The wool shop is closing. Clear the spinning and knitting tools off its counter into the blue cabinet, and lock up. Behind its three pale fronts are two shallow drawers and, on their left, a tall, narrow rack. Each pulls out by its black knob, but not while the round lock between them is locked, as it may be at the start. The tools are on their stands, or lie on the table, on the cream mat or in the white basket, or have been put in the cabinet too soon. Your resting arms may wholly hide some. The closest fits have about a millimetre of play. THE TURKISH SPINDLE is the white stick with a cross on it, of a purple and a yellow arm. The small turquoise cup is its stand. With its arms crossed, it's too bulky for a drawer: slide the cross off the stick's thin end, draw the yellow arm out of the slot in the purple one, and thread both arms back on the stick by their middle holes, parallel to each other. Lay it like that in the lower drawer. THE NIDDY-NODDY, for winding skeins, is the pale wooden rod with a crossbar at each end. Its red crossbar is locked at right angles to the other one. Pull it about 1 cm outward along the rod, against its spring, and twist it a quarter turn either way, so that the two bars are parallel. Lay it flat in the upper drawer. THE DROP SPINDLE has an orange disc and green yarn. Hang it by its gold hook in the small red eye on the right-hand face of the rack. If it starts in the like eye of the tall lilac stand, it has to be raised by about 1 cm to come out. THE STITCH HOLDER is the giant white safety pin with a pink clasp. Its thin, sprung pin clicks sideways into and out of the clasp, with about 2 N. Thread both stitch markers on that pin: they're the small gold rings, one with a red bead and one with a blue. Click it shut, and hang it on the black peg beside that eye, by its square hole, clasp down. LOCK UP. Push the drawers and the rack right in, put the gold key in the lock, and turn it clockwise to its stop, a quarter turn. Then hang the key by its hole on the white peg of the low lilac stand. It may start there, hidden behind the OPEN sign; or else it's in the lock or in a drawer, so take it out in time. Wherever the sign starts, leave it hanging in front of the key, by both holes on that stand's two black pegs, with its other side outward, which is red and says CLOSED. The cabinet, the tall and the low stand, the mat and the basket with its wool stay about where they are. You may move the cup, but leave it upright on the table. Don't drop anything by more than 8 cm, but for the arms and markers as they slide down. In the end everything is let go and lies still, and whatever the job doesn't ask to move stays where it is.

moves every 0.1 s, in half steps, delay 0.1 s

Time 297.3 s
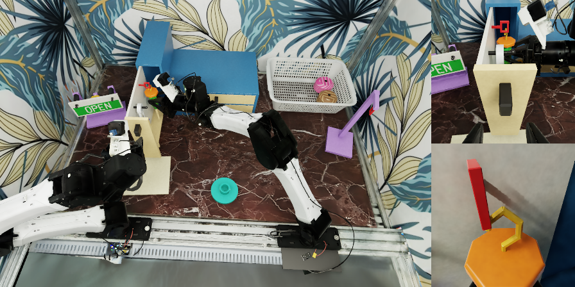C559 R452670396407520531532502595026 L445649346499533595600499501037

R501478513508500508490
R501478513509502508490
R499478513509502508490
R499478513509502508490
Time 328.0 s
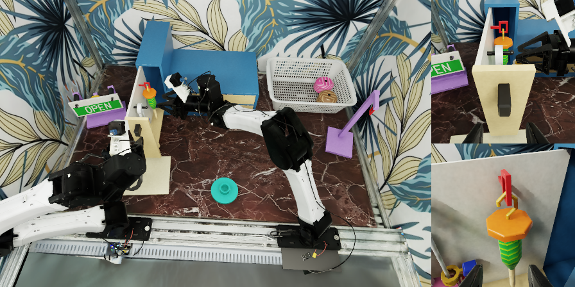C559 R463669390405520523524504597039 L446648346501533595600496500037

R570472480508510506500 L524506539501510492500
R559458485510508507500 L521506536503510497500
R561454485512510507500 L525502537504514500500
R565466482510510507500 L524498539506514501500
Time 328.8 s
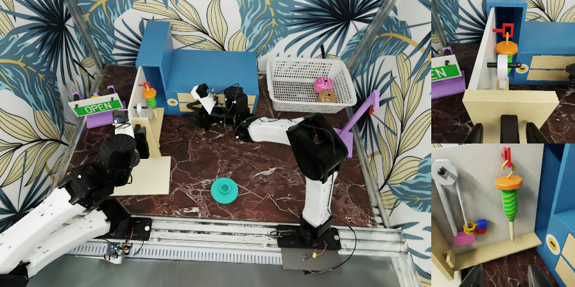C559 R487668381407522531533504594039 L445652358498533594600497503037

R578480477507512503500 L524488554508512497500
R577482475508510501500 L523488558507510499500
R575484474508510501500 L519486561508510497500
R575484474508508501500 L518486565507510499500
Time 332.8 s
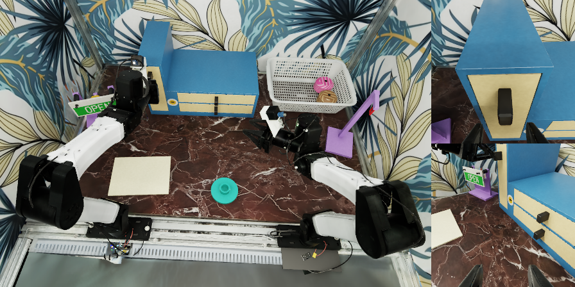C559 R535665364417520551552499585039 L447650404499534594600501501037

L500494496
L500494496
L500494496
L499494497
L501494498
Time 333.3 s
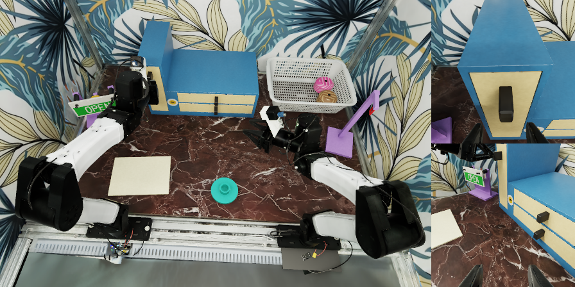C559 R535665364417520551552499585039 L446650403498534594600501501037

L502494501
L502496501
L501496503
L501496503
L501496503
L501496503
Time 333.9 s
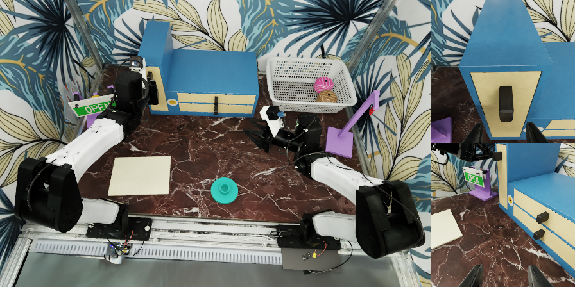C559 R535665364417520551552499585039 L446649403498534594600500502037

hold
hold
hold
L499512487490510502500
L500526476480518506500
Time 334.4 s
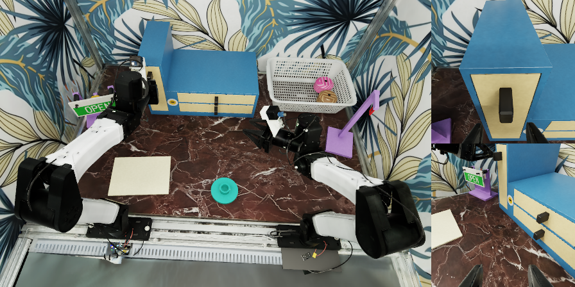C559 R535665364417520551552499585039 L447649403499533594600500501037

L485526459472526514500
L467524451467530520500
L455518449466534527500
L452508450467538529500
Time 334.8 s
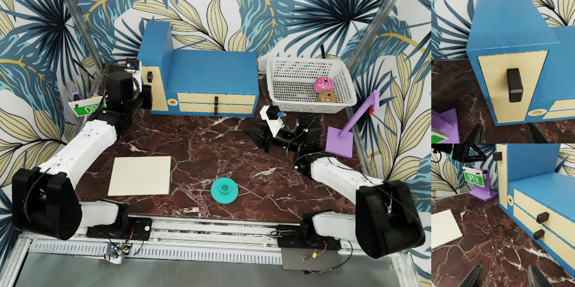C559 R535665364417520551552499585039 L441651398504544590600506492037

L453508458467540531500
L456514461464542532500
L456520465463542534495
L456528472461544533495
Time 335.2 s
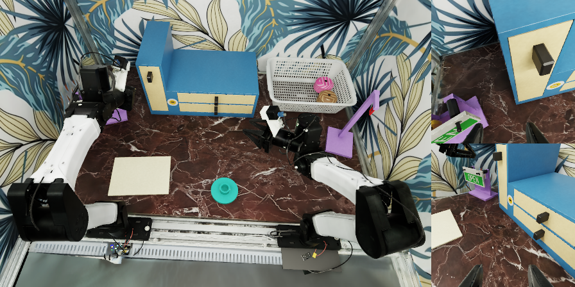C559 R535665364417520551552499585039 L431649395507554584596518480036

L455540478458544532495
L454540480458544532500
L457538483458546530500
L457536483460546531500
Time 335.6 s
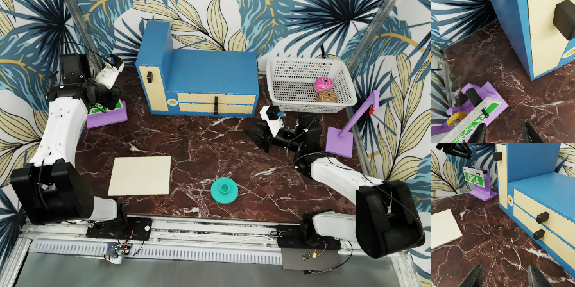C559 R535665364417520551552499585039 L422652396509568573588529462031

L455534487460544531495
L453536488458544530495
L450536489458542530500
L445538487458542530500
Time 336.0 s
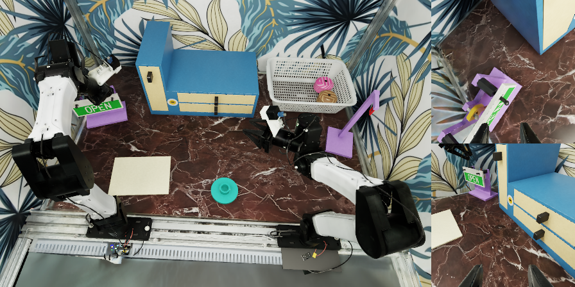C559 R535665364417520551552499585039 L413655399508581558572536440026

L442540483456540531500
L441538481456538531500
L442536479457536529500
L448534475458534525500
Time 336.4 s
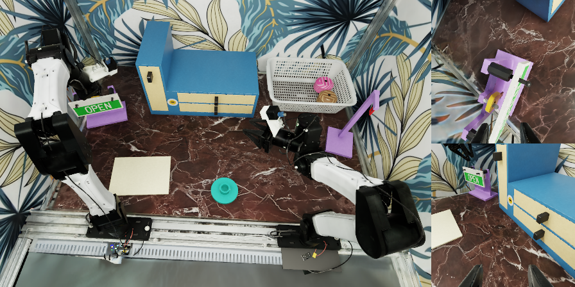C559 R535664364417520551552499585039 L404658402502589545554537425026

L457530473463528521500
L466528474467524516500
L474526475470522513500
L477522479474518508500
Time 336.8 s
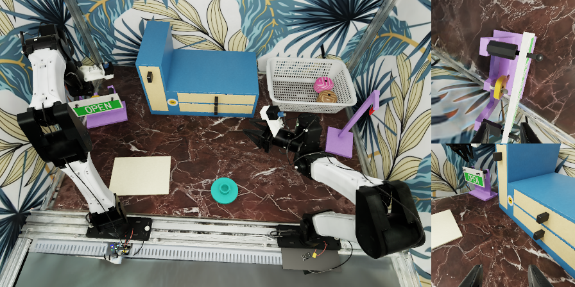C559 R535664364417520551552499585039 L398660403496593536541534415026

L478522480477514507500
L483522479478512506500
L483522479479512504500
L484522482479512504500
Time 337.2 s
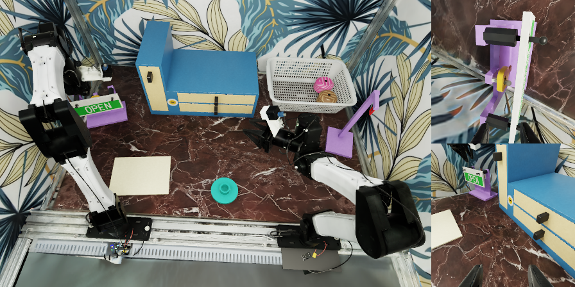C559 R535664364417520551552499585039 L395661404493594532533533411026

L485520480479510502500
L492520479482506501500
L497518477484504497500
L500518476485502495500
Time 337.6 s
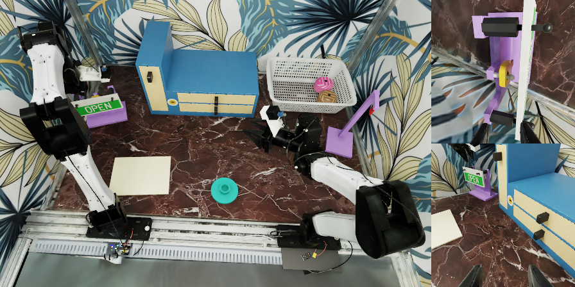C559 R535664364417520551552499585039 L394661404491595530529532410026

L502518477485502495500
L501518478485500495500
L500516480487500494500
L502512486491500496500
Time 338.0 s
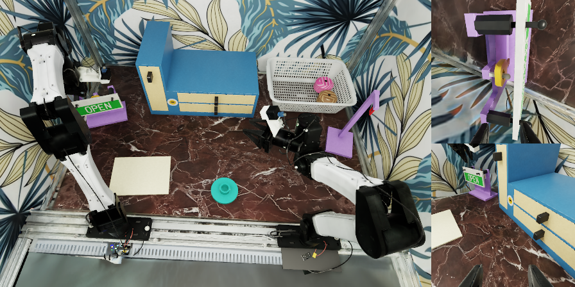C559 R535664364417520551552499585039 L393663403492596527529528408026

L502506490
L503500497
hold
hold
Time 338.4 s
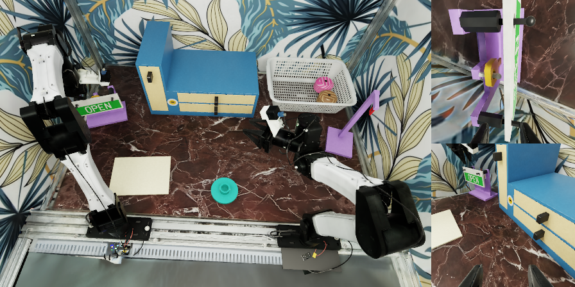C559 R535664364417520551552499585039 L393664401493597524529525408026

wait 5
L501510503498500499500
L500522504496500498500
L500534504493500497500
L500540504491500496500
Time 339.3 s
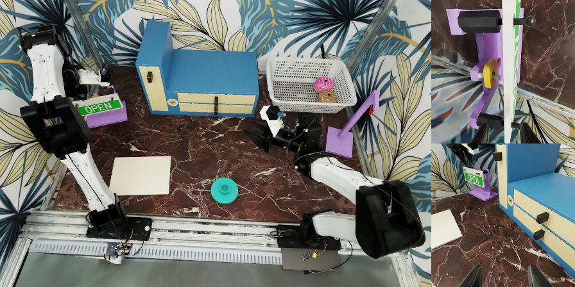C559 R535664364417520551552499585039 L393666401493597523529524407026

L501540503491500496500
L502534501493500497500
L503528499495500498500
L504526500495500498500
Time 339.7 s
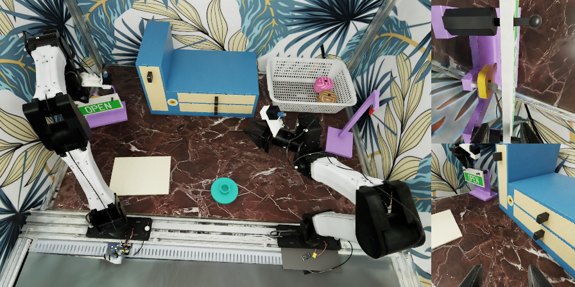C559 R535664364417520551552499585039 L393670402494598520529520407026

L503530499493500497500
L503532499493500497500
L505526498493500497500
L505520498
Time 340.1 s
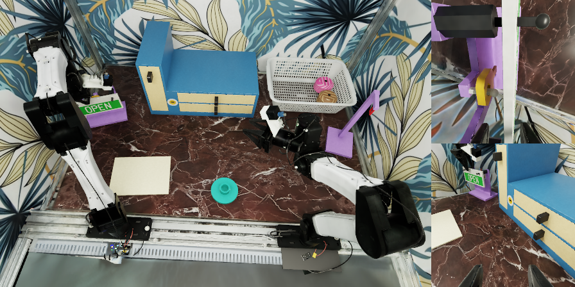C559 R535664364417520551552499585039 L393673403495598517530518406026

L505518498
L505516498
L505516498
L506514496
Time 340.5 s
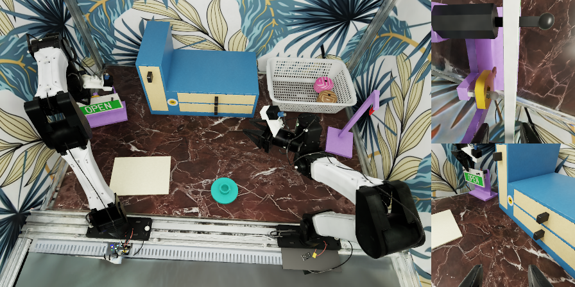C559 R535664364417520551552499585039 L392673403495598517530518406026

L506516496
L504514495
L506514496
L504512495
L503508497
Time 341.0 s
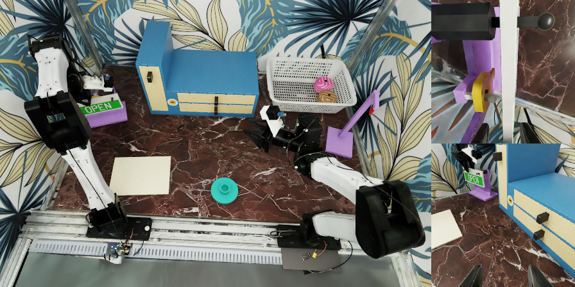C559 R535664364417520551552499585039 L393675403496599516530517406026

hold
hold
hold
L500498500500500500474
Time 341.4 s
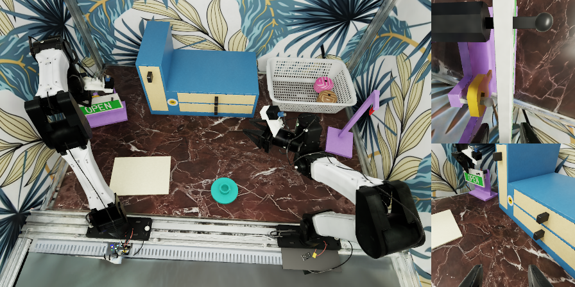C559 R535664364417520551552499585039 L393676402496599516530516406026

L500498500500500500474
L500498500500500500490
L501498498498500499494
L501498498498500499494
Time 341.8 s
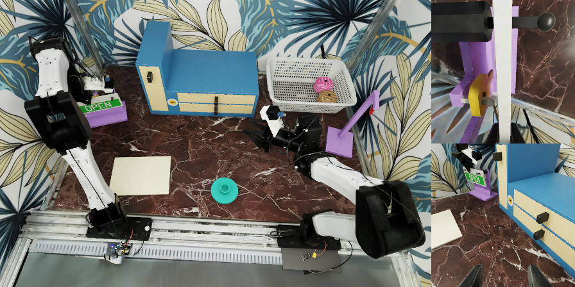C559 R535664364417520551552499585039 L393676403496599516530516406006

L501498498498500499494
hold
hold
hold
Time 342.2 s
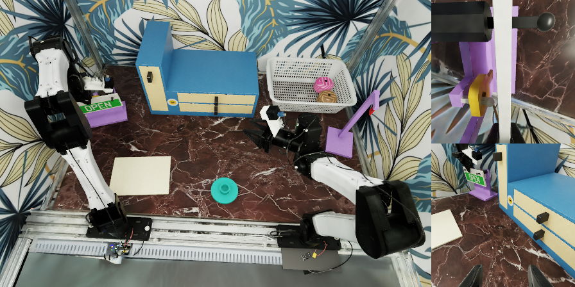C559 R535664364417520551552499585039 L393676402496599515530516406006

hold
hold
hold
hold
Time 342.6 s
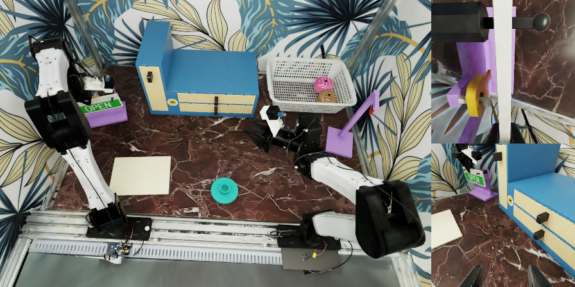C559 R535664364417520551552499585039 L393676402496599514530515406006

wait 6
L499498502
L499496502
L499494502
L500494500
hold
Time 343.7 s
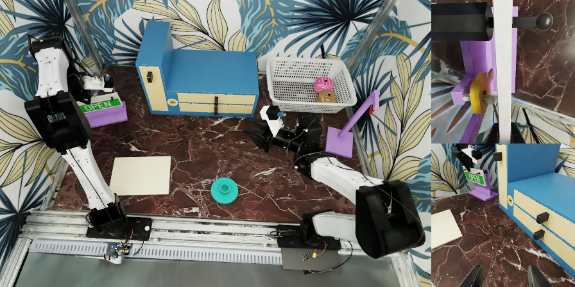C559 R535664364417520551552499585039 L393674403496599516530516406006

L502498496
L502500496
L502500496
L502502496
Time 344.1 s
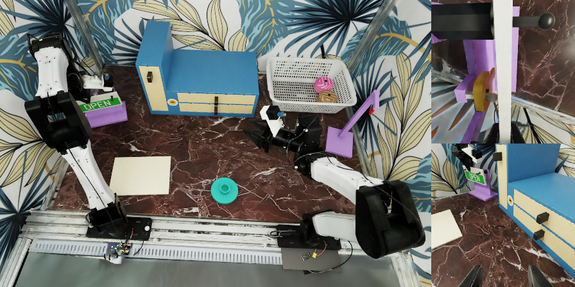C559 R535664364417520551552499585039 L393674403496599516530516406006

L502502496
L502502496
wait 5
L501502498
L502502496
L502504495
L504504491
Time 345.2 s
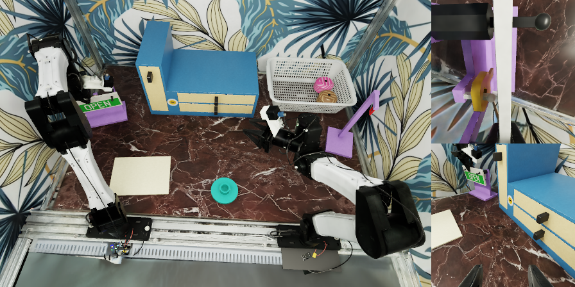C559 R535664364417520551552499585039 L393674402496599515530515406007

L505502489
L505496489
L506494485
L506494481
